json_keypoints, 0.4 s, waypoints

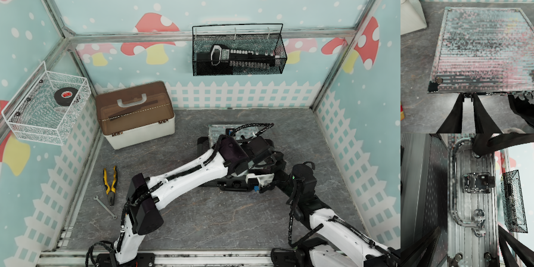R 309 -174 171, 82 52 -23, 28 -3 96, 91. L 278 -53 204, 53 1 -85, 1 -100 -1, 14. Camera -126 41 883, 62 0 -78, 0 -100 -1
{"right": {"points": [210.3, -236.2, 198.2, 293.2, -172.3, 117.3, 324.9, -175.3, 223.9]}, "left": {"points": [213.8, -54.6, 305.2, 278.0, -70.1, 203.5, 277.5, -35.7, 203.8]}}

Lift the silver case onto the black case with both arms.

{"right": {"points": [198.5, -243.2, 204.8, 283.8, -178.8, 126.8, 312.7, -183.3, 234.2]}, "left": {"points": [212.4, -54.2, 303.5, 276.1, -61.9, 201.6, 276.0, -41.9, 201.9]}}
